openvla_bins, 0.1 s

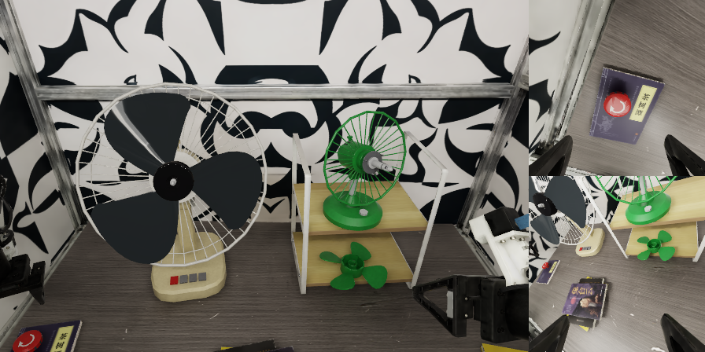R 244 158 470, -49 7 87, 87 14 48, 90. L -472 243 647, -3 83 56, 91 -21 35, 90. Camera 671, 0 -85 -52

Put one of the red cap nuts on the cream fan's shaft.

128 128 128 128 128 128 254 128 130 129 128 128 128 255
